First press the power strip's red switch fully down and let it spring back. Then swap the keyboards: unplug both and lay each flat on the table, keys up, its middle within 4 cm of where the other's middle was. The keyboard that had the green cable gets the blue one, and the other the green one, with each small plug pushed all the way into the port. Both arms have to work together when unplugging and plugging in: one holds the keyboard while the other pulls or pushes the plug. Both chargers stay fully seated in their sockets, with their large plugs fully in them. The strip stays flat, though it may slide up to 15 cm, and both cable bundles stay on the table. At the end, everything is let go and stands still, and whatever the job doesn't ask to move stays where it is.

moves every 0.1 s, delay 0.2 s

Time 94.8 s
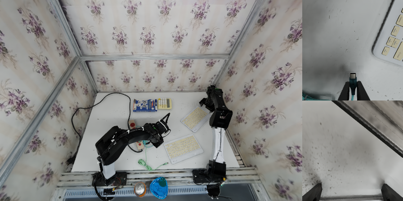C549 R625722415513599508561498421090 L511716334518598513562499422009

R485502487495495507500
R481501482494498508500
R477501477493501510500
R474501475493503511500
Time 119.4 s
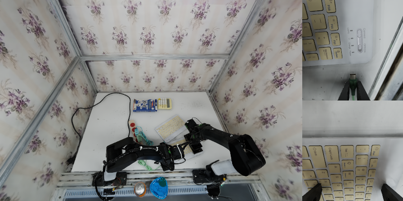C549 R571721330501600497533497406090 L525721300511599503527499404009

R500510503 L507490494500492498493
R500510502 L509492501501494498493
R500510502 L510493506501495497493
R500509502 L511495507501496497493
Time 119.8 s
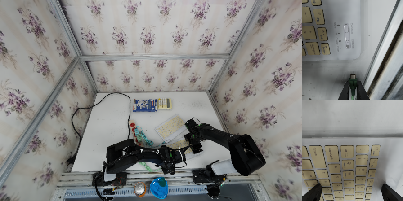C549 R571721330501600497533497406090 L525721296510600502530499405009

R500509503 L510497507500497498493
R500510502 L509498508500497498493
R500510502 L509498509501497498493
R500510502 L509497509501497498493
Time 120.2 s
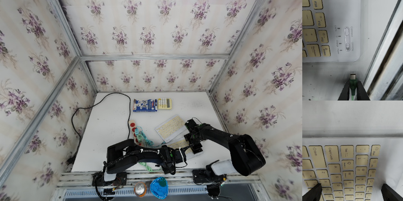C549 R571721330501600497533497406090 L526721296510599502531499405009

R500509503 L509496508501498498493
R500510502 L509496507501498498493
R500510503 L508497507501498498493
R500510502 L508497506501498498493
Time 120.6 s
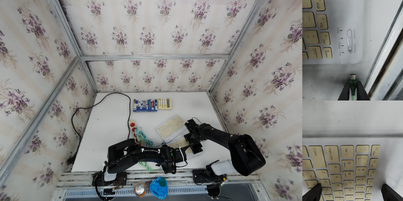C549 R571721330501600497533497406090 L526721297510600502532499405009

R500510502 L508496506501498498493
R500510502 L507497506501498498493
R500510502 L504497504
R500510502 L501498502
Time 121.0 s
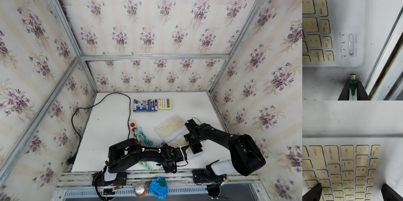C549 R571721330501600497533497406090 L527721298510599502533499405009

R500510502
R500510502
R500510502
R500509503
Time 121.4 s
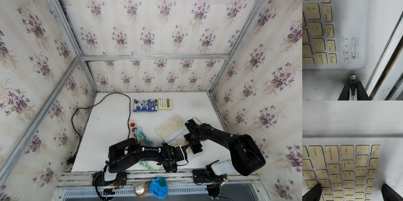C549 R571721330501600497533497406090 L528721299511599503533499406009

R500509503
R500510502 L501500501
R500510502 L503500502
R500509502 L504500503
R500510502 L504501503
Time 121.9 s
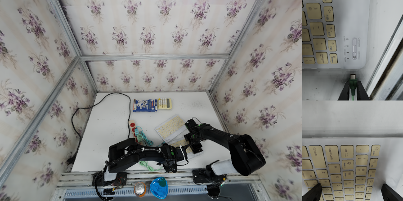C549 R571721330501600497533497406090 L528721299511599503534499406009

R500510502 L502502502
R500510502 L501503502
R500510502 L502503502
R500509502 L502503502
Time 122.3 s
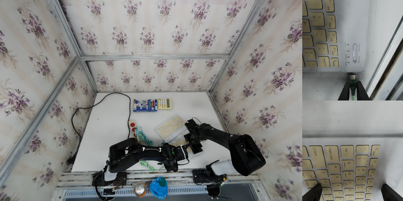C549 R571721330501600497533497406090 L530720299512599504534499406009

R500509503 L503504502
R500509503 L504503502
R500509502 L504501502
R500510502 L504499502
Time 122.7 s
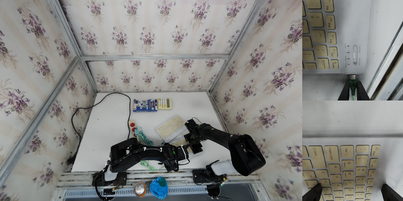C549 R571721330501600497533497406090 L530721300511599503534499406009

R500509502 L504498502500500498492
R500510502 L505497502
R500510502 L506497503
R500509502 L507497503501501497492
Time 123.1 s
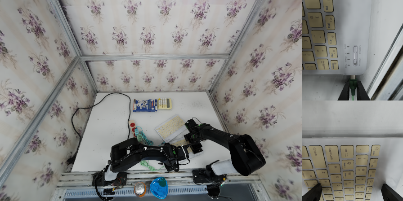C549 R571721330501600497533497406090 L530721300510599503534499406009

R500509502 L509497504501501496492
R500510502 L511497504501501495492
R500510502 L513496505502501494492
R500510502 L515496506502501494492
R500509503 L515495506502501493492
R500510502 L516493506502501493492
R500510502 L517494506502501493492
R500510502 L518496507502501492492
R500510502 L518494507502501492492
R500509502 L518493507502501492492
R500510502 L518493507502501492492
R500510502 L518493507502500492492
R500510502 L519493507502500492492
R500509502 L518493507502501492492
R500510502 L518493506502501492492
R500510502 L518493506502501492492
R500509502 L518493506503500492492
R500509502 L518493506503500492492
R500510502 L517493505503500493492
R500509501 L515494505502500494492
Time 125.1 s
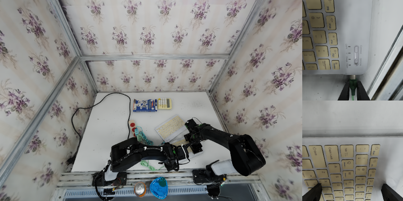C549 R571721330501600498533498406090 L530721300511599503534499406009

R500509500 L515494505502500494492
R500509500 L515494505502500494492
R500509500 L515494505502500494492
R500509500 L515494504502500494492
R500509500 L515494504502500493492
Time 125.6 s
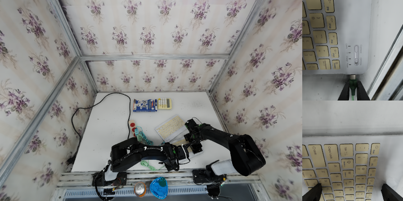C549 R571721330501600498533498406090 L531721300511599503534499406009

R500509501 L514494505502500493492
R500509500 L514494505502500493492
R500509500 L515494505502499493492
R500509500 L515494504502499493492
R500509500 L507496502501499496492
R500509500 L501498499500499499492
R500509500 L500499499
R500509500 L496499497
R500509500 L492498496500499500492
R500509500 L492498496
R500509500 L489497495
R500509500 L487496493
R500509500 L486496492
R500509500 L484494490
R500509500 L482493488
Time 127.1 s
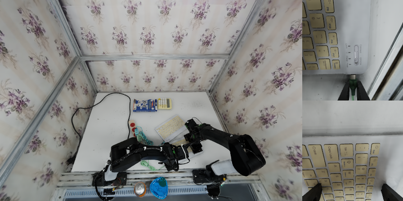C549 R571721330501600498533498406090 L530721300512599503533499406009

R500509500 L482496489499500503492
R500509500 L482500490499500504492
R500509500 L476505488498500508492
R500509500 L463512484496500515492
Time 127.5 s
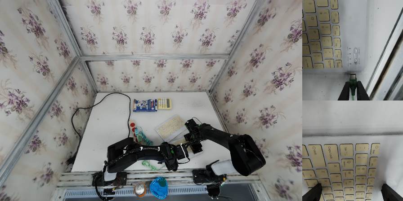C549 R571721330501600498533498406090 L534716301521598506534498406009

R500509500 L457514483495500517492
R500509500 L455514482494500518492
R500509500 L455514482494500518492
R500509500 L459513485495500517492
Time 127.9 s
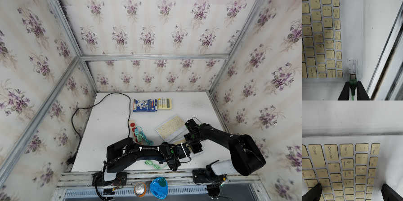C549 R571721330501600498533498406090 L537715302526596508534498406009

R500509500 L465510488496500515492
R500509500 L471507492496500513492
R500509500 L477505494497500510492
R500509500 L482503496498500508492
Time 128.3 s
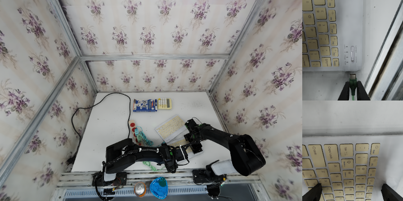C549 R571721330501600498533498406090 L531718299519598506534499406009

R500509500 L487502497498500506492
R500509500 L492501498499500504492
R500509500 L496501499
R500509500
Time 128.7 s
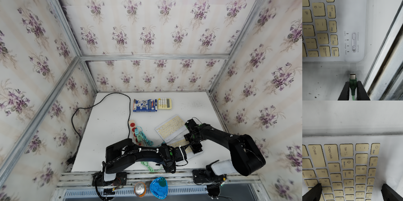C549 R571721330501600498533498406090 L527718298513599504534500406009

R500509501
R500509500 L502500501
R500509500 L502500501
R500509500 L502500501
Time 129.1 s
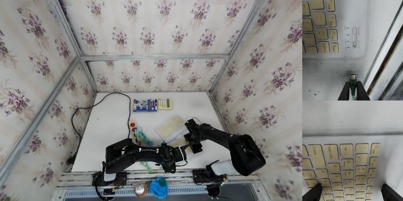C549 R571721330501600498533498406090 L526718298511599504534500406009

R500509500 L502500500
R500509500 L502500500
R500509500 L502500500
R500509500
R500509500 L502500498
R500509500 L502499496500499500492
R500509500 L504501497
R500509500 L505503500
R500509500 L506504503
R500509500 L506506505
R500509500 L506508505
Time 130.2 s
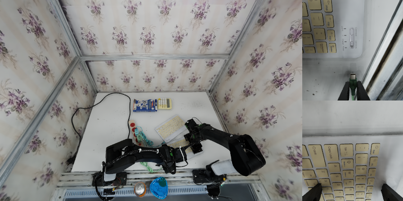C549 R571721330501600498533498406090 L527718297512599504535500406009

R500509500 L505509505
R500509500 L505508506
R500509500 L504507506
R500509500 L504506506
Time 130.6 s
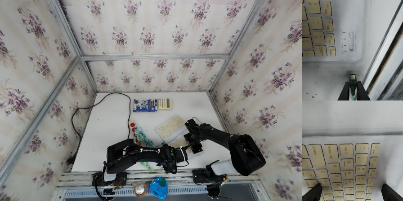C549 R571721330501600498533498406090 L528719297511599504535500406009

R500509500 L503506505
R500509500 L503506504
R500509500 L503506504
R500509500 L503505503
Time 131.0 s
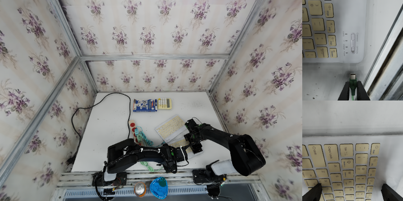C549 R571721330501600498533498406090 L528719298511599504535500406009

R500509500 L502502502
R500509500
R500509500
R500509500
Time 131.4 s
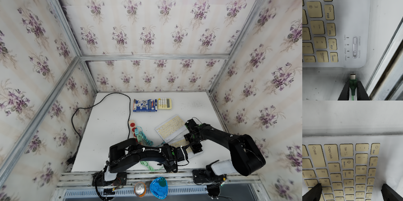C549 R571721330501600498533498406090 L529720299511599504535500406009

R500509500
R500509500
R500509500
R500509500
R500509500 L501501501
R500509500 L502501503500499500492
R500509500 L503502503
R500509500 L503502502
R500509500 L503502501
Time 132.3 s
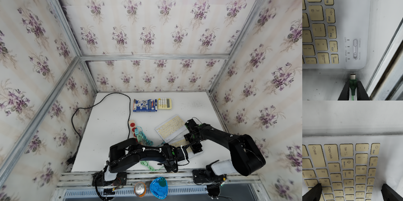C549 R571721330501600498533498406090 L529720299511599504535500406009

R500509500 L503502501
R500509500 L503502501
R500509500 L503502501
R500509500 L503502501
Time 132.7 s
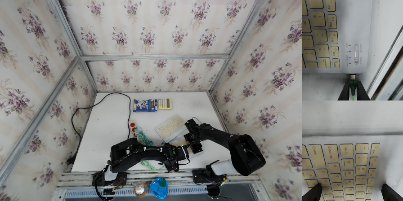C549 R571721330501600498533498406090 L531721300511599504536500407009

R500509500 L503502501
R500509500 L503500501
R500509500 L504499501500500498492
R500509500 L504498502
